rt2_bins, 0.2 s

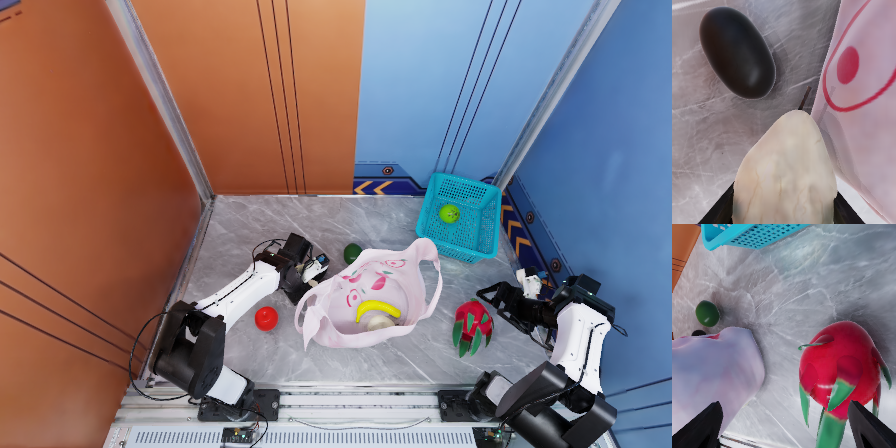R 212 -349 163, 51 41 -75, -29 -74 -61, 90. L 290 168 91, 27 -13 -96, -79 -60 -14, 57. Camera -124 66 905, 63 -1 -78, 0 -100 1

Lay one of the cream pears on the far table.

0 135 148 136 124 128 130 25 143 145 130 129 131 148 116
